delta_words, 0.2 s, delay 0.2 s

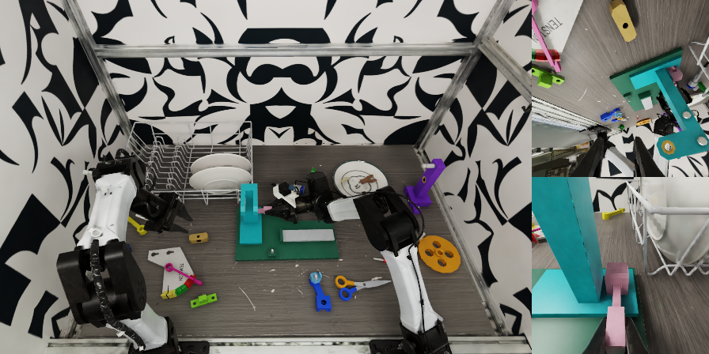R 20 848 543, -96 26 -2, -2 1 100, 13. L -203 701 402, 56 83 4, 28 -24 93, 26. Camera 887, 1 78 63, 100 -1 0

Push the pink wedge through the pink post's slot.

R left 15 down 2 near 1 tipaway 0 close 13 L right 0 tipaway 0 open 1
